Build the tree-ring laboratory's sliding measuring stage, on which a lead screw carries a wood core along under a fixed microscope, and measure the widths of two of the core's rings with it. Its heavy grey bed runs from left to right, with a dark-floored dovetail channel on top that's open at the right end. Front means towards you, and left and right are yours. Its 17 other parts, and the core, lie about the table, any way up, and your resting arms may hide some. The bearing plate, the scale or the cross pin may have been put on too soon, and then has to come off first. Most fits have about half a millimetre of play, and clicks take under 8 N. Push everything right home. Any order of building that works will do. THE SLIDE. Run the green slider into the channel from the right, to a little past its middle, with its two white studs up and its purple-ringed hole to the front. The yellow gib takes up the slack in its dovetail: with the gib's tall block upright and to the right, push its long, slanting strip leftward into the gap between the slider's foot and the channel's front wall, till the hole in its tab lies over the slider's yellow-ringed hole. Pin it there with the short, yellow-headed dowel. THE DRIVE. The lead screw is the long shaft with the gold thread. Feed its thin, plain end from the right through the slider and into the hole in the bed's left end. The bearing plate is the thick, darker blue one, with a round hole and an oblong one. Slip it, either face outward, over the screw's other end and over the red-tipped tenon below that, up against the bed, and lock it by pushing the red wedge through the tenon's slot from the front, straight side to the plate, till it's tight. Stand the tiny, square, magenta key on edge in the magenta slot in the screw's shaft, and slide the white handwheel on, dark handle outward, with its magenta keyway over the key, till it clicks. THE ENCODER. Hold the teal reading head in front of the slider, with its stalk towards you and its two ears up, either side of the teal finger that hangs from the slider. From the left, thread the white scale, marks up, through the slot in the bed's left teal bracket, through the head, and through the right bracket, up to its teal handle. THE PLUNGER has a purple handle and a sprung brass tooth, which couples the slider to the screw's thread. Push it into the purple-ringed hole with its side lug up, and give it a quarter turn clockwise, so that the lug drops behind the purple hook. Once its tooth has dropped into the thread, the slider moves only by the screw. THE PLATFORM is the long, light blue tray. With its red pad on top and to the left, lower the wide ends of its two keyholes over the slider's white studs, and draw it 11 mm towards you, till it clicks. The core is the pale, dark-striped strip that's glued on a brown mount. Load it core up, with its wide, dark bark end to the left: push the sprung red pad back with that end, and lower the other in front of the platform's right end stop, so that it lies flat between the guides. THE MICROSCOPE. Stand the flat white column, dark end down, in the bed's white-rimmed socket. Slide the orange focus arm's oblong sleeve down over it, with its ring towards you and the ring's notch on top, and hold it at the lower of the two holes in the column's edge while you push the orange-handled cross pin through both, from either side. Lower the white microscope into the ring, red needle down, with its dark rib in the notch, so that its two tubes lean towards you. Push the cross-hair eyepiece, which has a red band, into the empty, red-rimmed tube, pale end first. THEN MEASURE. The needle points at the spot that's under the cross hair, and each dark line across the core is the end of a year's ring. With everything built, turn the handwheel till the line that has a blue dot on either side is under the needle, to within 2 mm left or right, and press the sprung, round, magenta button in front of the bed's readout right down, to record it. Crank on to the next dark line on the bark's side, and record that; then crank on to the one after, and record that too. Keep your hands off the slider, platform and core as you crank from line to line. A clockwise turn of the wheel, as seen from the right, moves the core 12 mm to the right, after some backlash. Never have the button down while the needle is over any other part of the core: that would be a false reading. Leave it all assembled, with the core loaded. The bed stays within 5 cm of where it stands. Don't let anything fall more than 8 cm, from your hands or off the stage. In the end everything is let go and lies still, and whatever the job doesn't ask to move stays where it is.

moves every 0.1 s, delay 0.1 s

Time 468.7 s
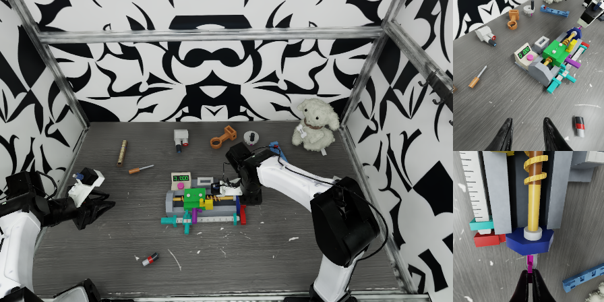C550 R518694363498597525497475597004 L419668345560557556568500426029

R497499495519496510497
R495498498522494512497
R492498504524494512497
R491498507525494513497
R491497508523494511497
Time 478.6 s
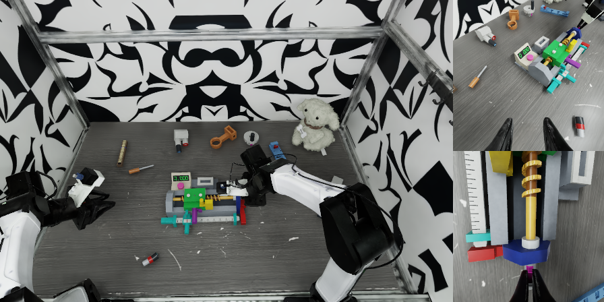C550 R516697364475593526497473596004 L419668345560557556568500426029

R501501498489500499497
R501501498489500499497
R501501498489500499497
R501501498488500499497
R501501498488500499497
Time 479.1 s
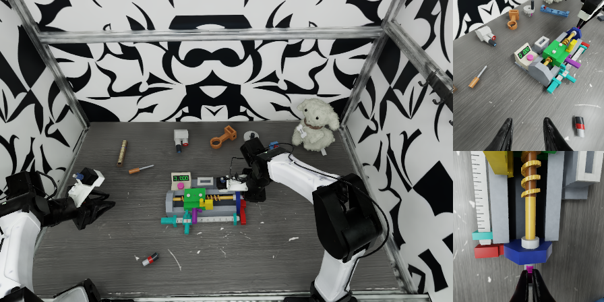C550 R516696365475596514497485599004 L419668345560557556568500426029

R501502498491500499497
R501502497494500499497
R501502497497500499497
R501501498
R500501498
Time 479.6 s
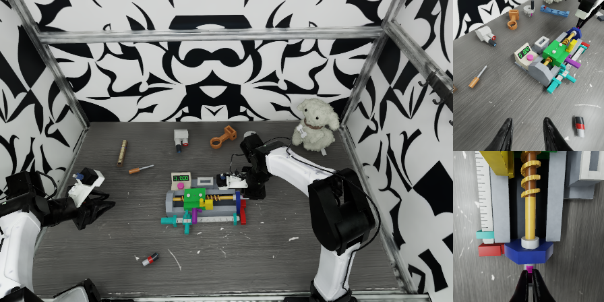C550 R516696365475597507497492600004 L419668345560557556568500426030

R500501498
hold
hold
hold
hold
hold
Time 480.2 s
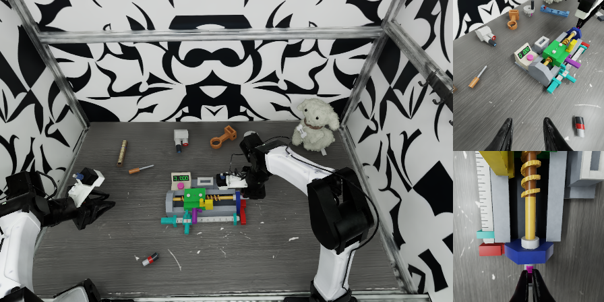C550 R516696365476597506497493600004 L419668345560557556568500426030

R500500500
R500500501501500501497
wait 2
R500500500501500500514
R500500499501500500513
R500500499501500500511
hold
R500498500
R500497500
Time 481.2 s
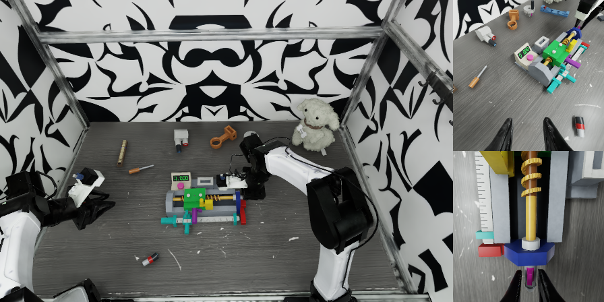C550 R516697365476597506497493600016 L419668345560557556568500426030

R500497500
R500497500
R500497500
R501497500
R501497501
R501497501
R500497501
R500497501
R500497501
R500497501
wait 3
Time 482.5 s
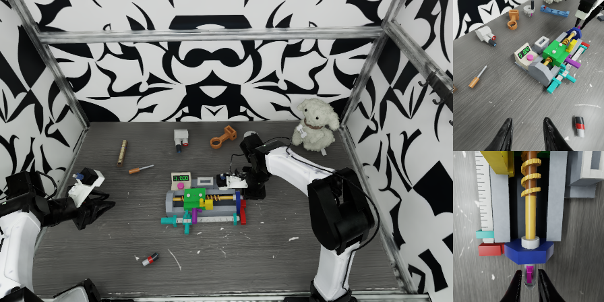C550 R516697365476597507497492600016 L419668345560557556568500426030

hold
R501493500
R502486500
R503480503501503503500
R505476506501505504500
R508474511502509508500
R510473515502512511500
R511472518503515515540
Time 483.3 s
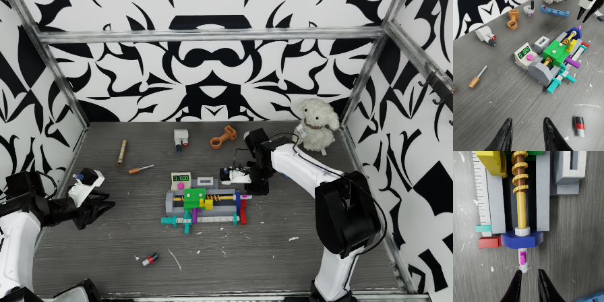C550 R519690367473596511503489599016 L419668345560557556568500426030

R510470522504517518540
R507479531504517519540
R503489539504517520529
R498498532503512516519
R497505536503511516505
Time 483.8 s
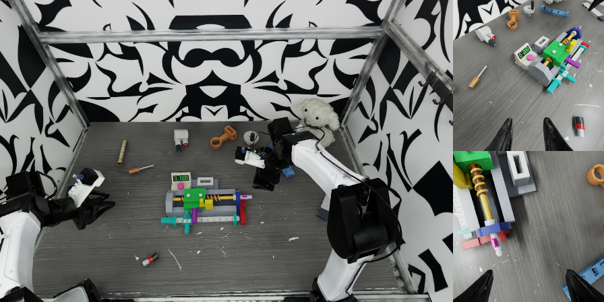C550 R526682377461589525526485595081 L419668345560557556568500426030

R498513539502511516500
R501518540501510515500
R506519543501511516500
R507517544502511517500
R506514541503510517500
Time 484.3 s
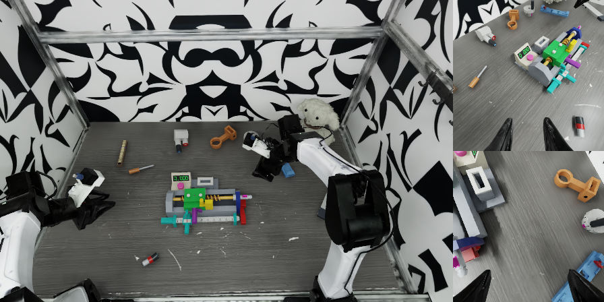C550 R528684390452581535542486590084 L419668345560557556568500426030

R508513543504509517500
R509513544505509517500
R508513542505508516500
R505513546505507515500
R500511549505506514500
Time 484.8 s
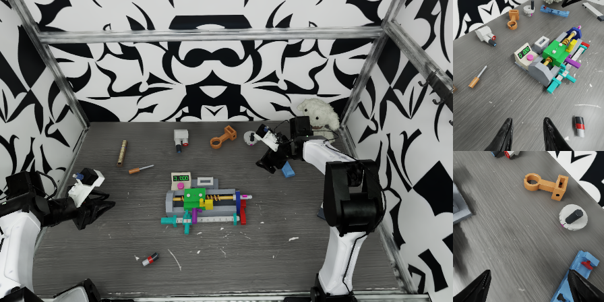C550 R533689403446572544555490583084 L419668345560557556568500426030

R497509551506505513500
R496510551506504512500
R497512548505504512500
R498511539504503510500
R498513533503502509500
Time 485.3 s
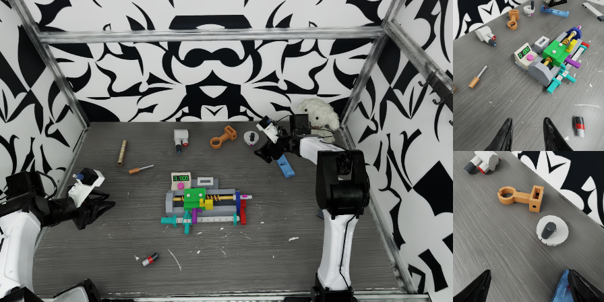C550 R534694421441562552563494578084 L419668345560557556568500426030

R498512529503502508500
R498510525503501507500
R499512522502501506500
R499512519502501506500
R499512519502501506500
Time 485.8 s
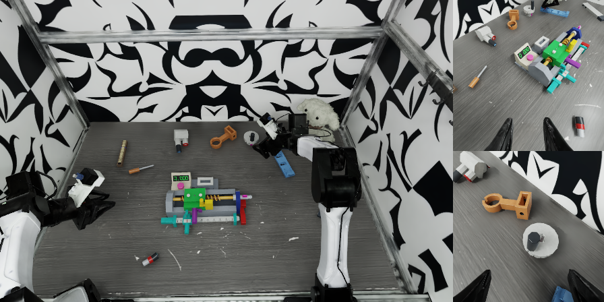C550 R533697429440557555565496576084 L419668345560557556568500426030

R500511515501501505500
R500511514501500504500
R500511513501500504500
R500512514502500504500
R500514513501500505500
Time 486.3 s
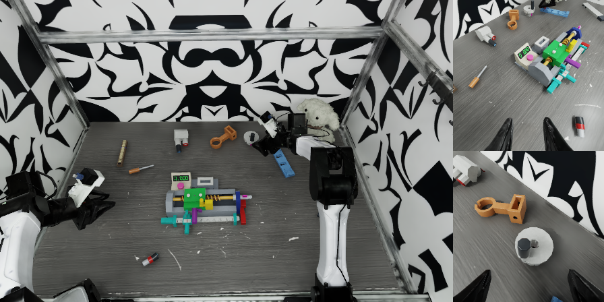C550 R533699432439555557566497575084 L419668345560557556568500426030

R500515513501500505500
R500512511501500504500
R500509509501500503500
R500507507
R500507507
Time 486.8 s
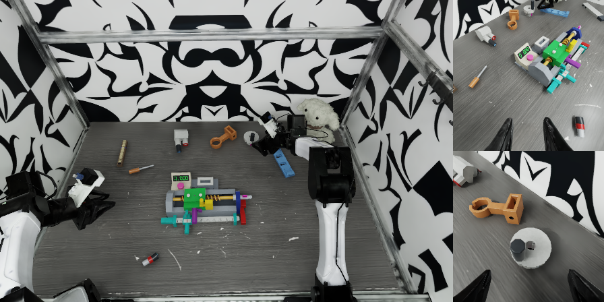C550 R533701434438554557567498574084 L419668345560557556568500426030

R500508507
R500508506
R500508505
R500506502
R500502501
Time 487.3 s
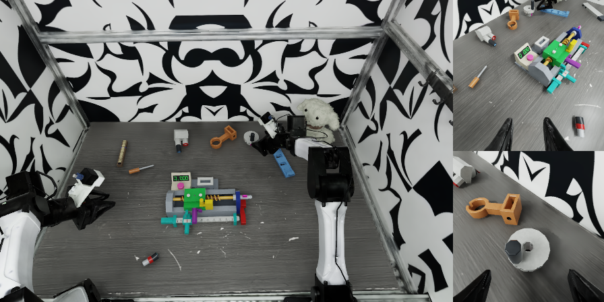C550 R533703436437553557567499574084 L419668345560557556568500426030

R500498501
R500497501
R500498501
hold
hold
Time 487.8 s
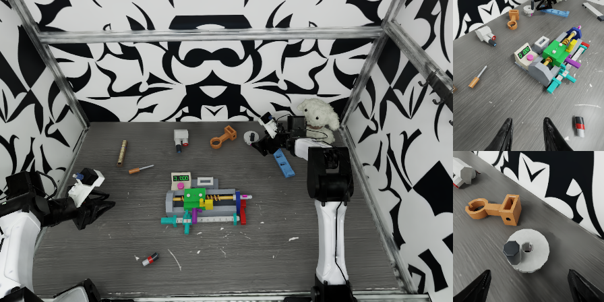C550 R533702436437552558567499574084 L419668345560557556568500426030

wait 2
R492505503
R485508507499499500500
R481510509
R484511506
R484512503
